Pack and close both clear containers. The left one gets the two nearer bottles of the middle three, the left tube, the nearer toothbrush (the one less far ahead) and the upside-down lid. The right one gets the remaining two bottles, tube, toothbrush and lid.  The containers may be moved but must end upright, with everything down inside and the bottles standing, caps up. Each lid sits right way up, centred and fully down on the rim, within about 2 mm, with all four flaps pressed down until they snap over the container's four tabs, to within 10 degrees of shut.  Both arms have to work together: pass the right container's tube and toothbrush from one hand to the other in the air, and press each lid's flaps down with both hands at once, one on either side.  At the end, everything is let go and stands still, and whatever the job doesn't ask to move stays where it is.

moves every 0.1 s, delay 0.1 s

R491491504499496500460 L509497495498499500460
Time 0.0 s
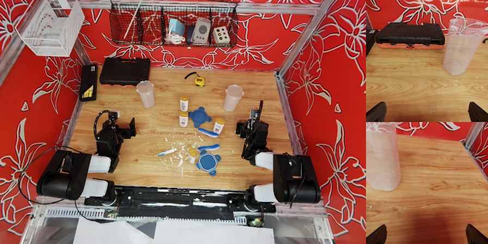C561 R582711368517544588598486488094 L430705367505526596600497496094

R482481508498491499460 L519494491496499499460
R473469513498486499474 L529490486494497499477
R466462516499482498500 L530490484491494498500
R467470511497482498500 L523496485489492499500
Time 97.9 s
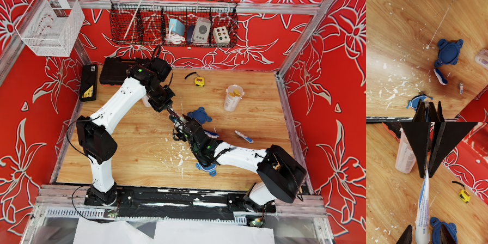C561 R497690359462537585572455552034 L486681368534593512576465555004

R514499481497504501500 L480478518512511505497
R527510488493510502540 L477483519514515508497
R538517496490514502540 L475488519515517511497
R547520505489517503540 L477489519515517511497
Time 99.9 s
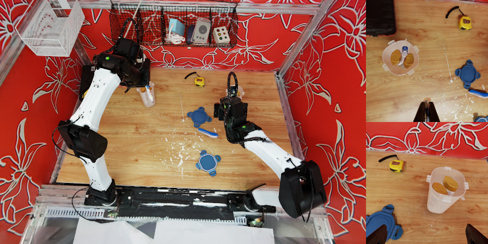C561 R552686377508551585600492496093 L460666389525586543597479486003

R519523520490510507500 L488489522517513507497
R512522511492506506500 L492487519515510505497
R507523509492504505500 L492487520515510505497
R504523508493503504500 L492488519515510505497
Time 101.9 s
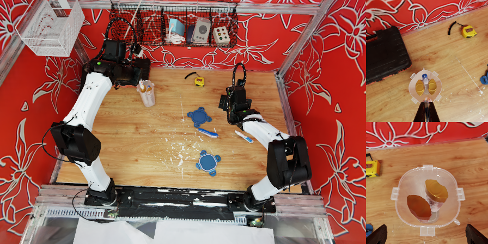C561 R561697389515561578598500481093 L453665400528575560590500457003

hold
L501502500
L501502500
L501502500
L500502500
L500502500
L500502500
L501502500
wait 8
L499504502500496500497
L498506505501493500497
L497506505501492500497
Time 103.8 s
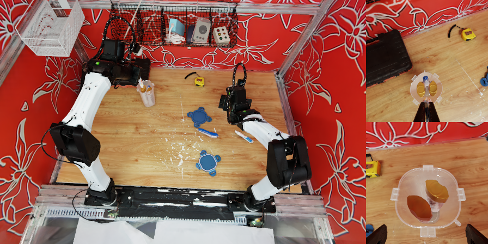C561 R561697389515561578598500481093 L452664401529574561591500458003

L498508504501494500497
L500507503502497500497
L500507502
L500506501
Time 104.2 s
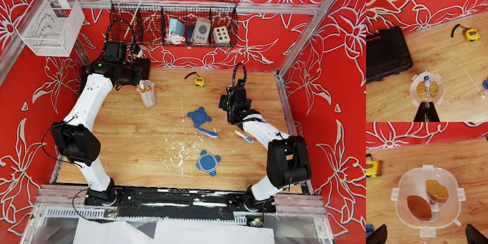C561 R561697389515561578598500481093 L452667401527574561592499461003

L500503501503499500497
L500500501504499500497
L500498501504499500497
L500498501504499500497
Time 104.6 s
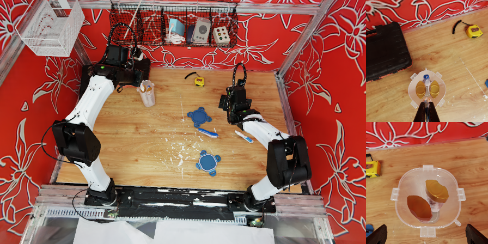C561 R561697389515561578598500481093 L452672402527575560592499461003

L500497500504499500497
L500498500504499500497
R500500500 L499499499504499500497
R500500500 L499497499504499500497
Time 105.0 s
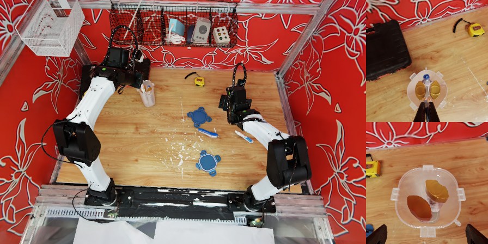C561 R561697389515561578598500481093 L452674402527575560592499461003

R500500502 L499496499504499500497
R500501504 L499495500505499500497
R501501505501500500500 L499495500505499500497
R501502506 L499496499505499501497
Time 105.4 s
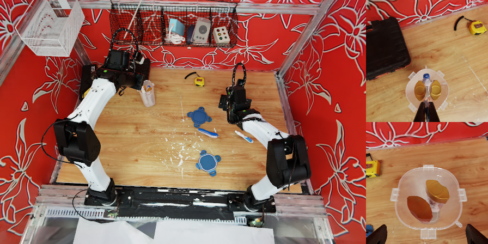C561 R561698390515561578598500481093 L452677402526575560592499461003

R501501506 L499496499505499501497
R501501507 L499495499505499500497
R501500507 L499495499504499500497
R500499508 L499495499504499500497
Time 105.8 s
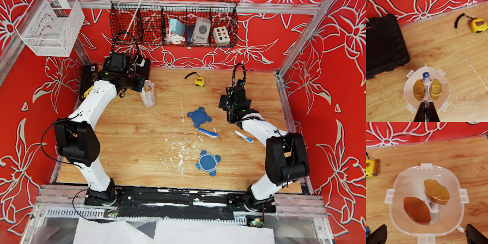C561 R562699391516562577598500480093 L452680402527576560592499461003

R499498508 L499496500504498501497
R499498508 L499498499503498501497
R499499508 L499498500503499501497
R499499508 L499498500503499500497
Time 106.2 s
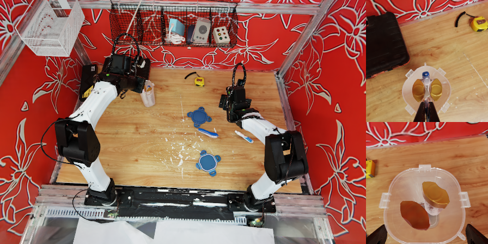C561 R563700392516562577598500480093 L452682401526576560592499461003

R498499508 L499500501
R498499508 L499503501
R498498508 L498502501502498501497
R499499508 L498503501
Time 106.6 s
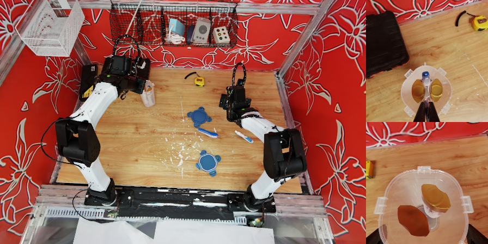C561 R563702393516562577598500479093 L452683402526576560592499461003

R499499508 L499504502
R498499507 L499506502
R498500508 L499507502501499501497
R498500508 L500508502
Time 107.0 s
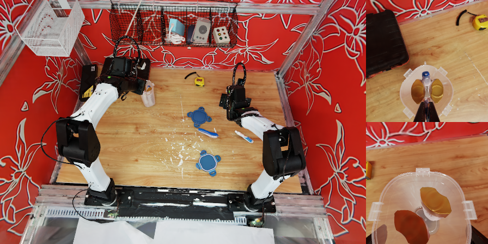C561 R563703395516562577598500479093 L452685402526575560592499461003

R498499508 L500508502
R498500508 L499512502499499501497
R498499508 L499513503
R498499508 L500513503
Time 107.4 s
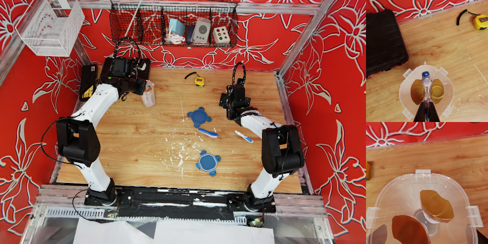C561 R564704396516562577598500479093 L452686402526575560592499461003

R499500508 L499515503
R499500508 L499515503
R498500507 L499515503
R498500507 L499516502498499502497
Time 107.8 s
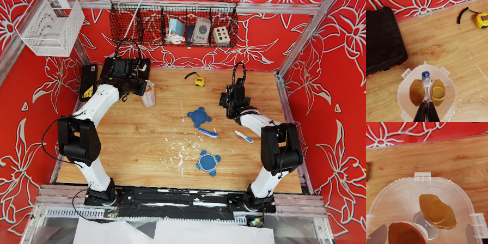C561 R564705398516562577598500479093 L453688402526575560592499461003

R498500507 L499516501498499502497
R499501507501499500500 L499517500498499502497
R499500506 L500515500
R498499504 L500512500
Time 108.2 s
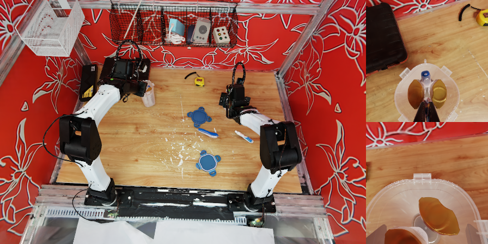C561 R564706399516562577598500479093 L453690402526576559592499461003

R499497503 L499510501
R499497503 L499509501
R499497503 L499509501
R499497503 L498509501
